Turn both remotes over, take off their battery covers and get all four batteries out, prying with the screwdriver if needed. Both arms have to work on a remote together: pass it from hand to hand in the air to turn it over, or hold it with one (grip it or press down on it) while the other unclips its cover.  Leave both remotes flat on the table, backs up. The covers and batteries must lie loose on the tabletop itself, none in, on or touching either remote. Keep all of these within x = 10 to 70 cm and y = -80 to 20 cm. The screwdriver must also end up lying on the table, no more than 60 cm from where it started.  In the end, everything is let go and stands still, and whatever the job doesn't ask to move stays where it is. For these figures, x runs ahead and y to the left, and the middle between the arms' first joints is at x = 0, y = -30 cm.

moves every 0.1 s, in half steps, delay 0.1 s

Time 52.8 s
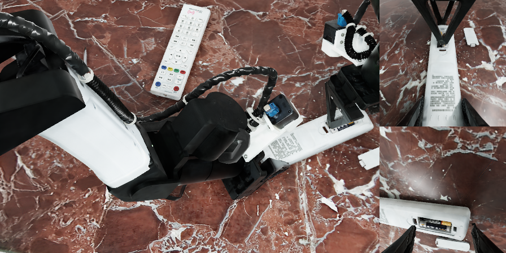C561 R560670351484599496589516542072 L532674336575555536543501410049

R488512488
R488512488
R490512490
R490512492
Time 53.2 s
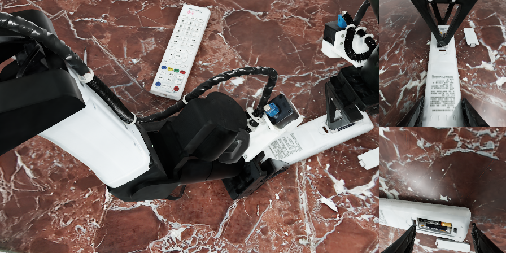C561 R560671350484599495590516541072 L532674336575555536543501410049

R490516492
R492522491
R492522491
R492520491
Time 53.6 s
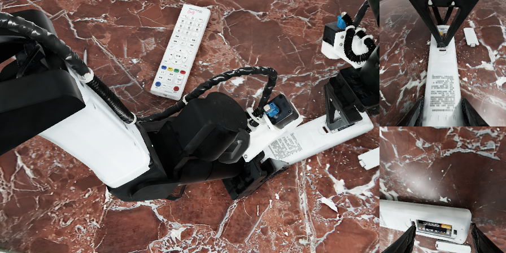C561 R560672350484599496590516541072 L532674336575555536543501410049

R493516493
R492514491
R492512491
R493510493
